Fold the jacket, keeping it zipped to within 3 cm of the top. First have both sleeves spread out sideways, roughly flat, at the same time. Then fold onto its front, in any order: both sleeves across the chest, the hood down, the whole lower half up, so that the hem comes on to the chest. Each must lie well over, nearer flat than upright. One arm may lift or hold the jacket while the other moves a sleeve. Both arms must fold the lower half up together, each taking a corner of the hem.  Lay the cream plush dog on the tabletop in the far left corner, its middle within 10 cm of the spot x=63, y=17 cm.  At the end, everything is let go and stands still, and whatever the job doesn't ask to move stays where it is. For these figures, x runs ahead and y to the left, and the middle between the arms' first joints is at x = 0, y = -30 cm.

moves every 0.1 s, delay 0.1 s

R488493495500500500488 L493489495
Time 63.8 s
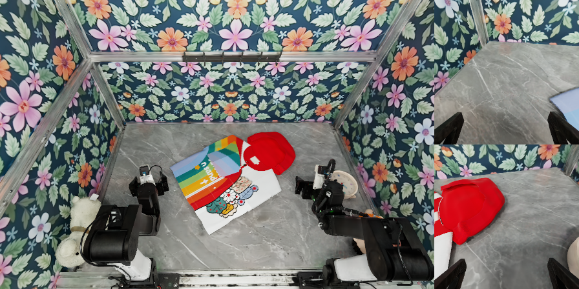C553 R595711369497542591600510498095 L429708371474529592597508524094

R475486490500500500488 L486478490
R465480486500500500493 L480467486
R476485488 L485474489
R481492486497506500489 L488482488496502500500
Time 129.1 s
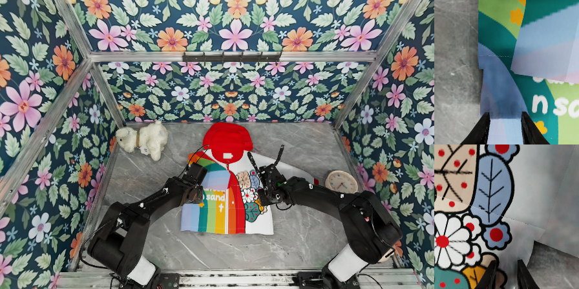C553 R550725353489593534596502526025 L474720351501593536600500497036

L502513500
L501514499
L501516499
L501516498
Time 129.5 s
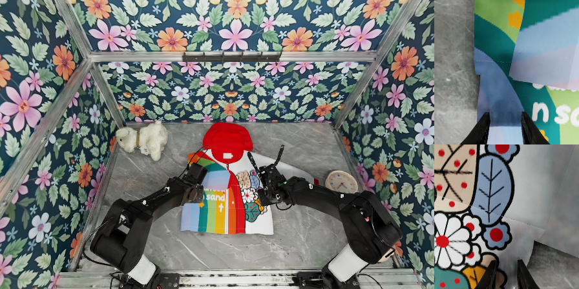C553 R550725353489593534596502526025 L475722353502593537600499497036

L501513497
L501512495
L501512495
L500512494497500499500
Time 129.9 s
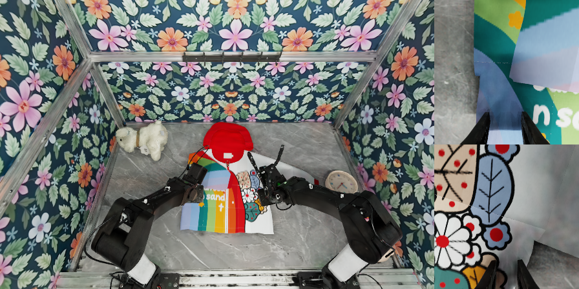C553 R550725353489594534597502526024 L475723354502593538600499496036

L500512494497500499500
L500512493497501499500
L500512493497501499500
L500512493497501499500
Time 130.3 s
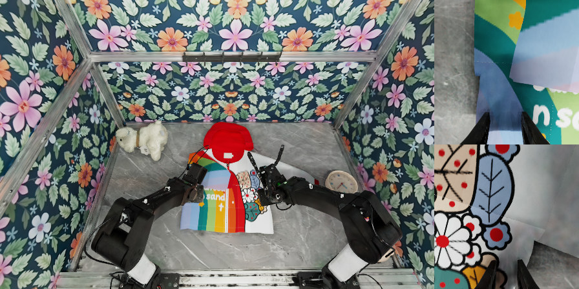C553 R550725353489594534597502525024 L475723354502592538600499496036

L500512493497500499500
L500512493496500499465
L500512493496500499465
L496512492496500501484
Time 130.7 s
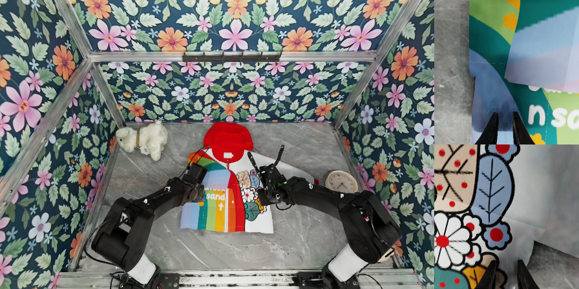C553 R550725353489593534597502526024 L476724354504592538600497496009

L497506493
R502499500 L497504492
R502499499 L497502493
R502499499 L498502493
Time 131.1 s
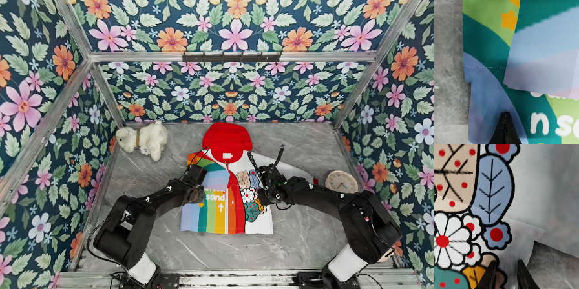C553 R550725353488593534596502527024 L476725355504592538600497496000

L498502493
L498502493
L497502493
L498502494
L498502494
L498501495
L498501496
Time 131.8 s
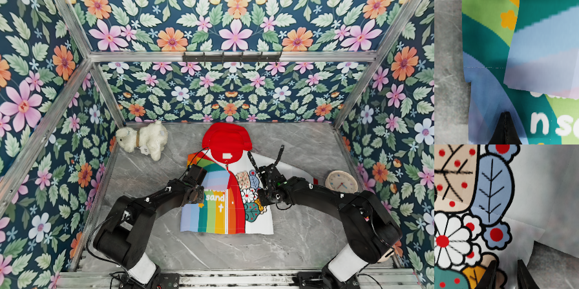C553 R550725353488594533596502527024 L476725354505593538600497496000

L498501496
L498501497
L498501498
R502499501 L499501499
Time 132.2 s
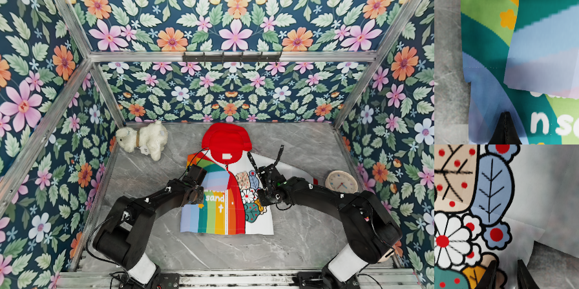C553 R550725352488594533596502528024 L476725353505593537600497496000

R502500501 L499501499
R502499501
R501500501 L500494499500499501500
R501500501 L501486500500498501500
R501499502 L502483497500498501539
R502499503 L503480497501498500539
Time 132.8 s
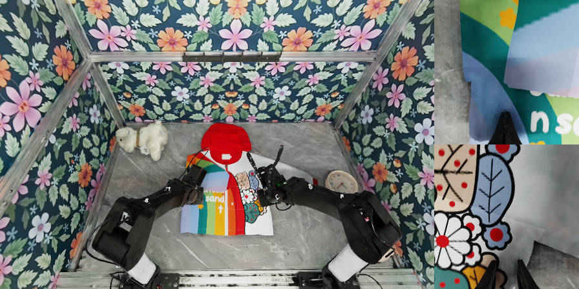C553 R550725352488594533596502528024 L475725352504593535600497496000

R504500503 L501482502503497500532
R503500504501504501490 L502484506504497499532
R503500504501505501490 L502486509505496499531
R503500504501505501490 L502487510505496499531
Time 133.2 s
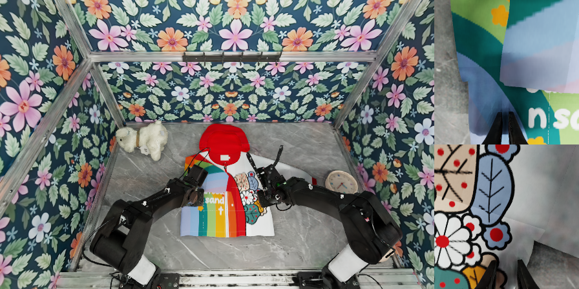C553 R549725351488594532595502531024 L476724349504595532600498494008

R503500504501505501490 L502491511505496499531
R503500504501505501490 L502495511505496499531
R503500504501505501490 L502498511505496499531
R502500504501504501490 L502498511505496499531
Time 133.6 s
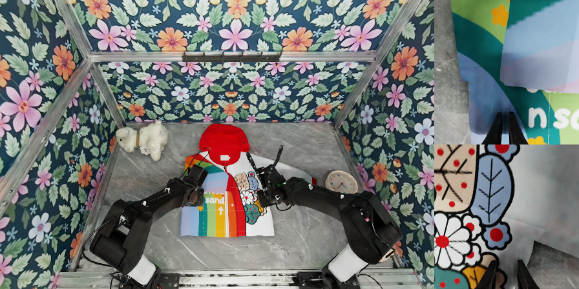C553 R550725352488594532596502529024 L475723349503595532600499494016

R501500503 L504501512505497498516
R496500501 L507505510504499497500
R496499501 L508508510504501497500
R496500501501497500490 L507511509503501497500
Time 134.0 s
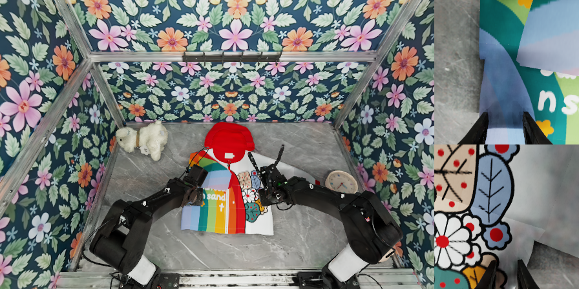C553 R551725352490594533597502524024 L474723350501594534600500498039

R496500501501497500490 L507510508503501497500
R496499501501497500490 L507510507502501498500
R496499501501497500490 L506509506
R496500501501497500490 L506509506
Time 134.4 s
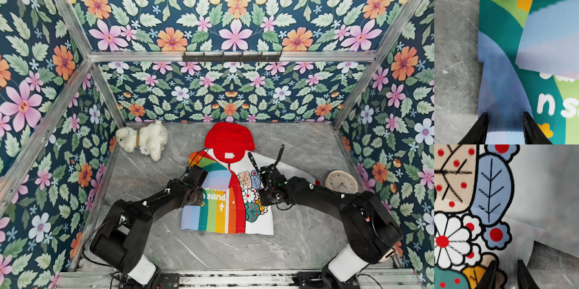C553 R551725352490594533597502524024 L475723351501594535600499499039

R497500501 L506508505
R497500500 L506508505
R497500500 L505508504
R497500500 L505508504
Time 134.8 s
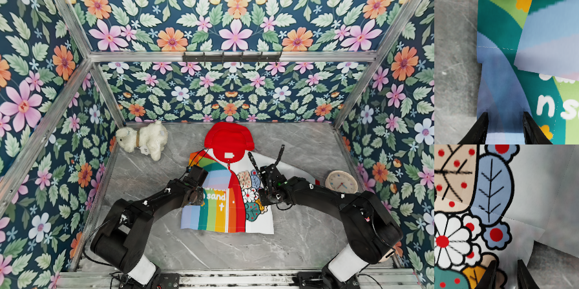C553 R551725353490594534597502525024 L475724351501593536600499499039

R497500499 L505506503
R497500499 L505506503
R497500499 L505506503
R498500499 L505506503
R498500499 L505506503
L505506503
L505506503
L503506503501503498500
L501506502500503498500
L500506502500504498500
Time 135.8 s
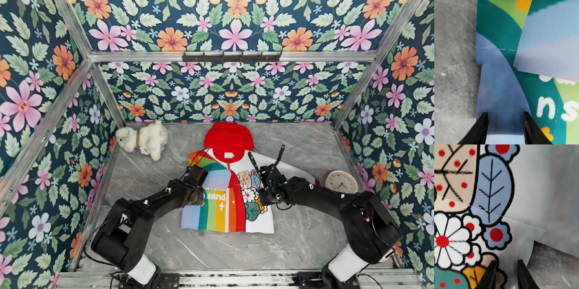C553 R551725353490593534597502525024 L475724352501593536600499499039

L498506502500505499500
L498506502501504499500
L498506501501503500500
L498506501
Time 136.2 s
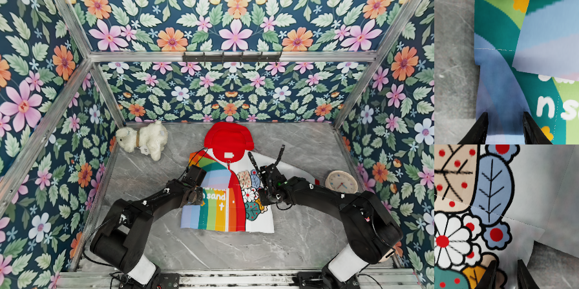C553 R551725353490593534597501525024 L475724352504593536600497497039

L498506501
L498506501
L498506501
L498506501
L498506501
L499501501
L499496501
L501495503500503501500
L502493504
L505493507
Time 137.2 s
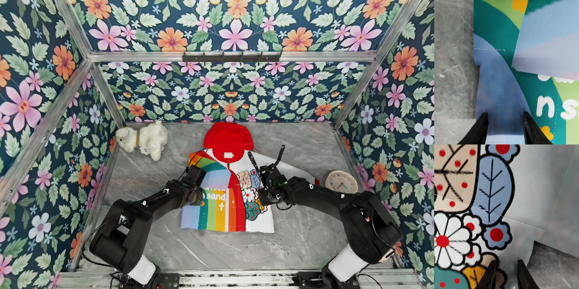C553 R551725353489593534597502526024 L475724351504593536600497497039

L507493511
L508494513503502499500
R502501499 L509494514504502499500
R502501499 L509493514504502498500
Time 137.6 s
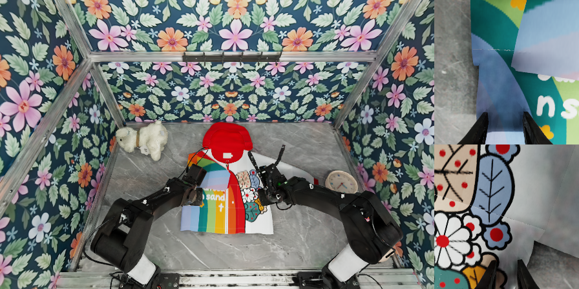C553 R550725353488593534596502527024 L474724350502595532600499496039

L509493514505502498500
R502501499 L508493514505502498500
L509494514505502498500
L508494514505502498500
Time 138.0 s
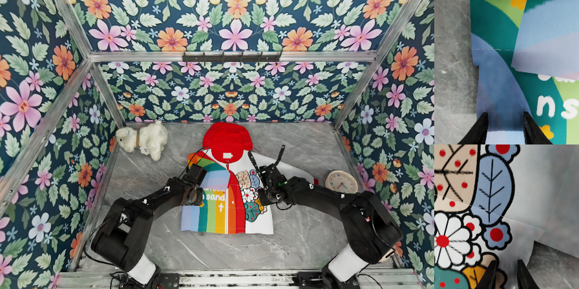C553 R550725353488593534596502527024 L474724350502595532600499496039

L507494512505502498500
L505494510505501498500
L505495509504500498500
L504495508504500498500
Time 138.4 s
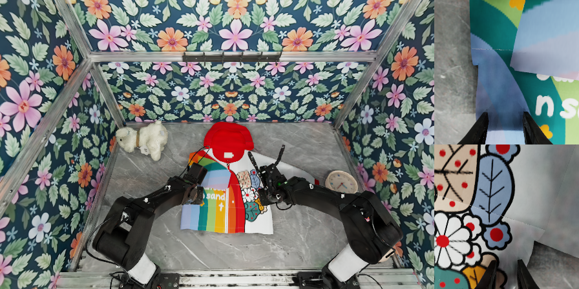C553 R551725353489593534597502525024 L475724352502595533600500495039

L503496506503500498500
L502496505
L502496503
L502497501
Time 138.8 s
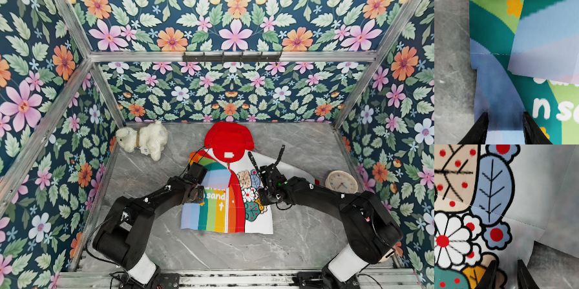C553 R551725353489593534597502525024 L476723353503594535600499495039

L501497501
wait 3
L501501500
L502503501
L502505501
L501508500
L500511499
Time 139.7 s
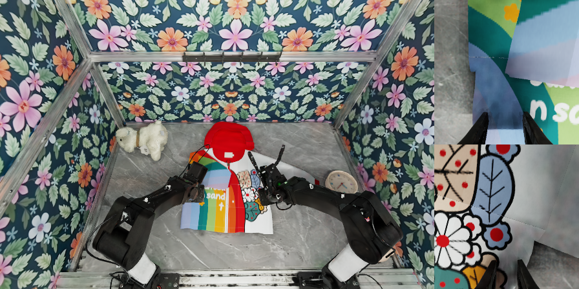C553 R551725353489593534597502525024 L476723354504593536600498494039

L499514498
L498514496
L497514494497499502500
L496513493497499502500
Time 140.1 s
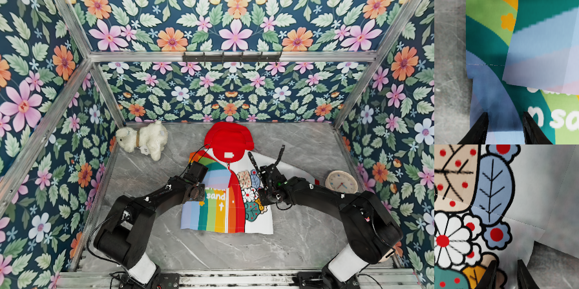C553 R551725353489593534597502525024 L477723356505592538600497494039

L496513492497499502500
L496512492497500502500
L496512492497499502500
L496511493497499502500
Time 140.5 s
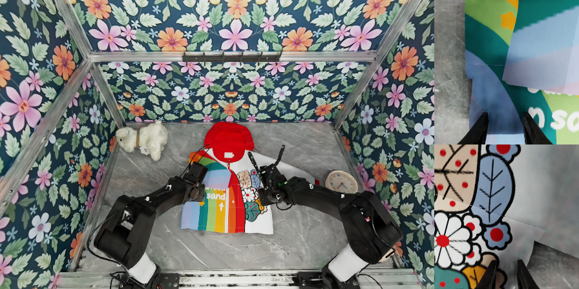C553 R551725353489593534597502525024 L477724355505593537600497494039

L498507496
L499503498
L498503498
L498503498
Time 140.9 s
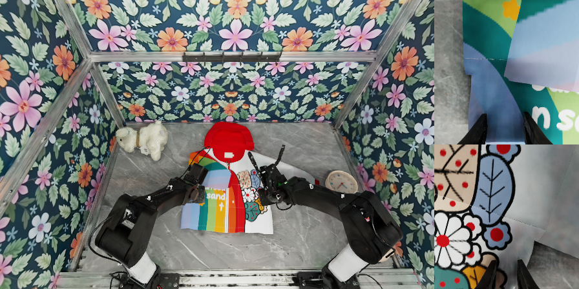C553 R551725353489593534597502525024 L476725354504593536600498495039

L499503498
L499502498
L499502498
L499502498
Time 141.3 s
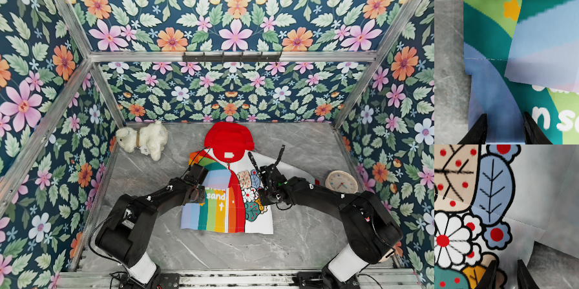C553 R551725353489593534597502525024 L476725354504593537600498495039

L499502498
L499502498
L499502498499501500461
L499502498499501500461
L497502498498500501471
L497502497498500501471
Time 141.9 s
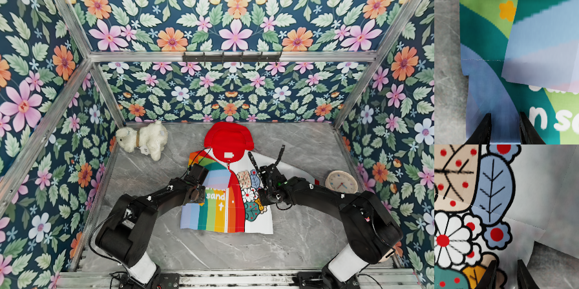C553 R551725353489593534597502526024 L477725355504593537600498494031

L497502497498499500471
L498502497
L498502497
L498502497
L497502497
L498502497
L498502497
L498502497
L498502497
R501500500500500500514 L498502497
R501500500500500500514 L498502497
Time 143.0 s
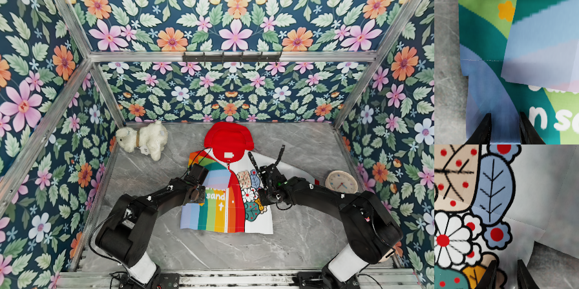C553 R551725353489593534597502526024 L477725355505593537600498493030

R500500500500500500513 L497502497
L497502497
L497502497498499500473
R499499502 L498502497498499500474
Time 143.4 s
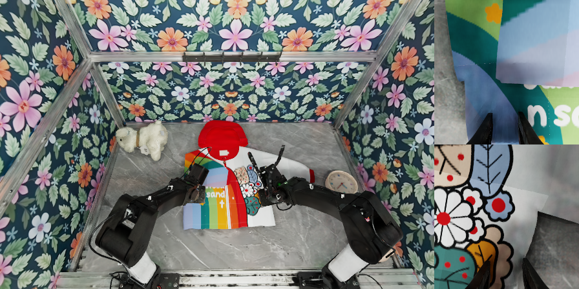C553 R551725353489594534597502526037 L477725355504593537600498493028

R498499502 L498502496498499500474
R498499502 L499502496
R498499501 L499502496
R498484500 L499502497
R498469498 L499501498
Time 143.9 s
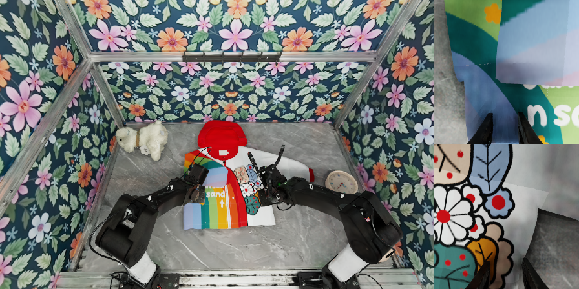C553 R551725352490594533597501526037 L477725355504593537600498494027

R506457498 L499501498
R514448498 L499501498
R513460498 L499501498
R509477498 L499501498
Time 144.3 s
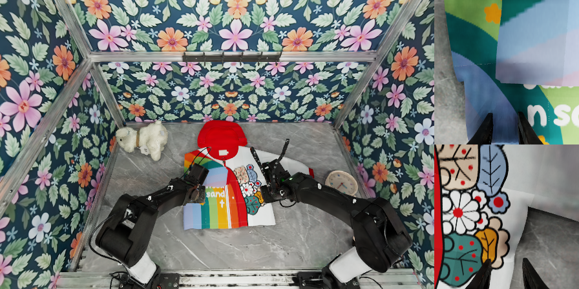C553 R553715352489593535597502525037 L477725355504593537600498494027

R503491496 L499501498
R500494497 L499501498
R498492500 L499501497
R498492501 L499501498
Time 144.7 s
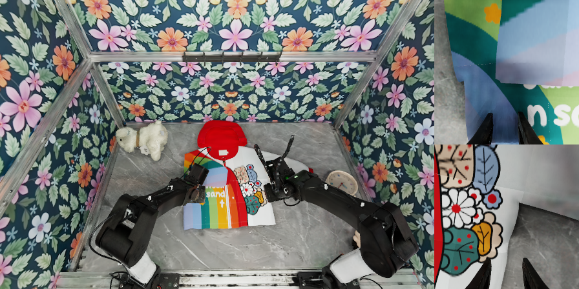C553 R555713351491594533597501525037 L477725355504593537600498494027

R498492502 L499501498
R498492503 L499501498
R498493503 L499501498
R499495502 L499501498
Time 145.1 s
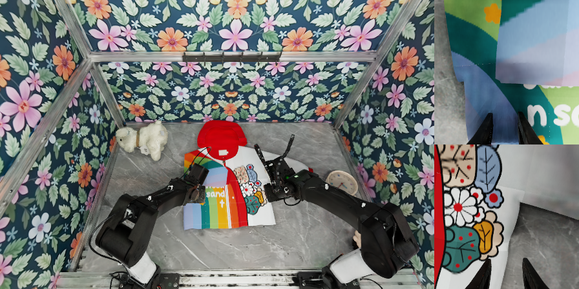C553 R554712351490594533597501526037 L477725355504593537600498494027

R500498501 L499501498
L499501498
L499501498
L499501498
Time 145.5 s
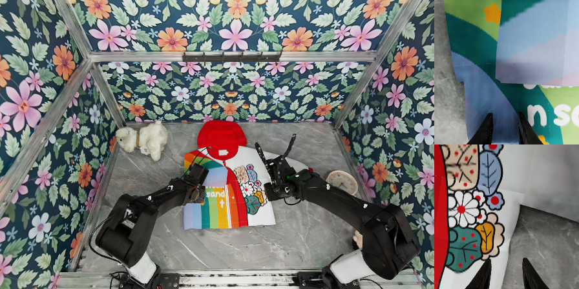C553 R554711352489593534597502526037 L477725355504593537600498494027

R505501500501507504500 L498496496
R511500501502514509500 L497491495499501500490
R515501501503520512500 L491491491499504500490
R516501502504522514500 L486491487499508500490
R513502503504523516500 L488491489499508500490
R512502504504524517500 L494491494500507500490
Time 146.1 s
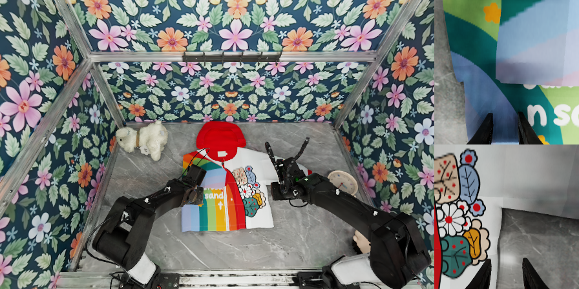C553 R560710352486591539599511509037 L474725352505593536600498493027

R512501505504524517500 L500491499501506500490
R511501505505524517500 L501491499501505500490
R512500505505524517500 L500491500501505500490
R512500505505524517500 L500491500501504500490
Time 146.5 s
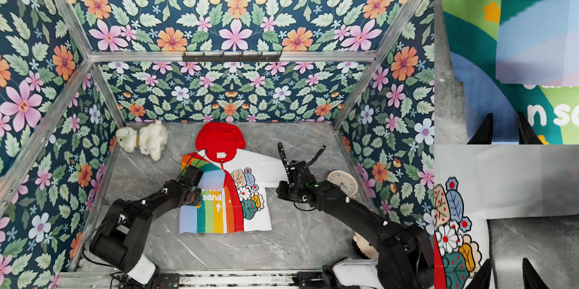C553 R565710352483587546596525487037 L473725351505594535600498491027

R513500507505524518500 L500491500502504500490
R513500507505524518500 L501492502502502499490
R513500506505524518500 L502494504
R512499506505524517500 L503495507503500498490
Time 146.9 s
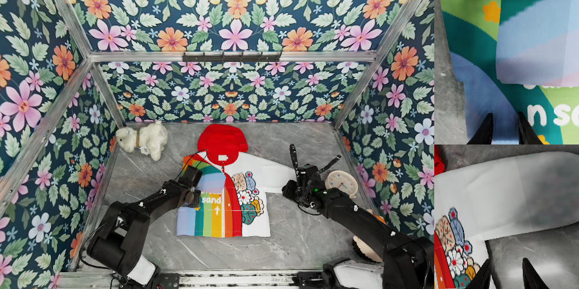C553 R570710353482582554585540466037 L473725349506595532599499487027

R513499506506524517500 L503495508504499499490
R514500506506524517500 L503495508504499499490
R515500506505524517500 L503495507504499499490
R514499506505524517500 L503495507503499499490
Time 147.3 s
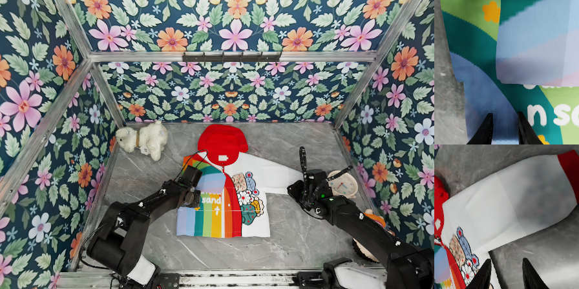C553 R575709353484577561568554450037 L473725349506595532599499486027

R514498507506524517500 L502496506503499499490
R515500506506524517500 L502497505
R517501506506525517500 L501497504
R517501507506525517500 L501498503
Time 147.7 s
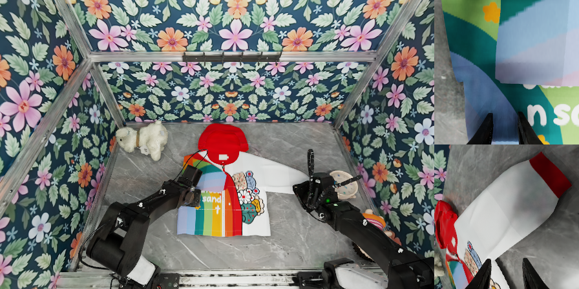C553 R580709354486573567546565439037 L473724350507594534599498486027

R517505508506525516500 L500498502
R517508509506526516500 L500498502
R513511509506522513500 L500498502
R510513509505518510500
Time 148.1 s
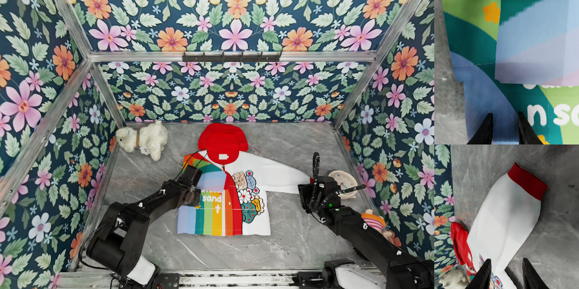C553 R584711355491568572522572434037 L473724351507594534599498486027

R508512509504514507500
R507510508504511506500
R506509507504510505500
R506510506503509504500
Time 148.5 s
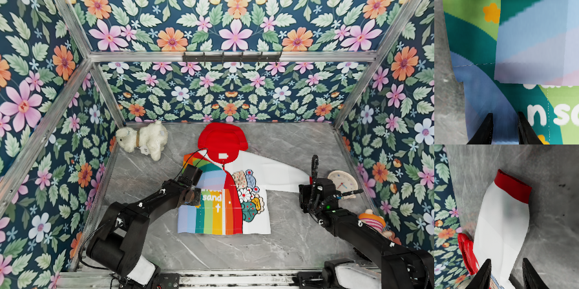C553 R586714357495566575508575434037 L473723351507593535599498487027

R506511505503509503500
R505510505502508502500
R504507503502506501500
R504505502502504501500
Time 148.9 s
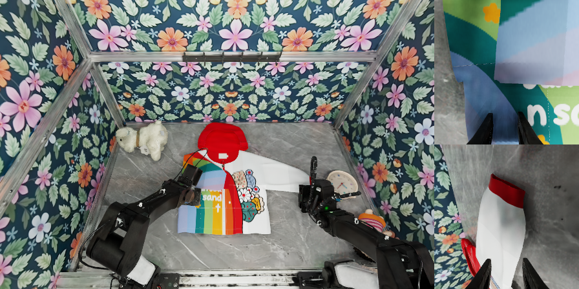C553 R587716358497565576501576435037 L473723351507593535599498487027

R504504501502503500500
R503505500
R502505500
R502505499
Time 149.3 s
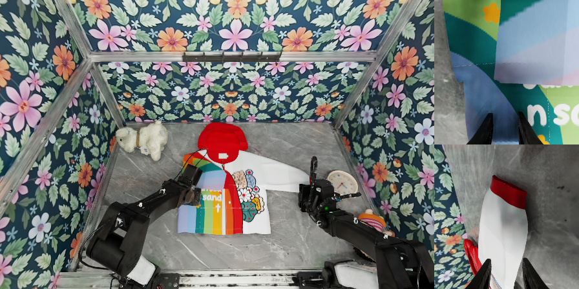C553 R587716359497564577500577436037 L473723351507593535599498487027

R502505499
R502503499
R502501500
hold
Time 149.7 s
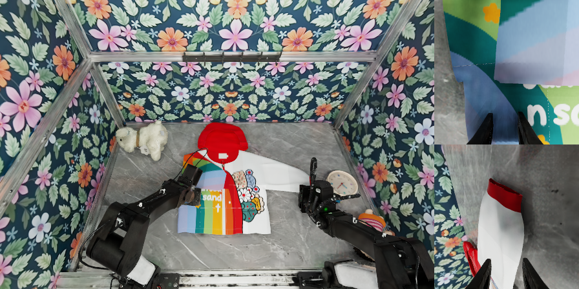C553 R588717358499564577499577436037 L473723351507593535599498487027

hold
hold
R500504500
R500507501
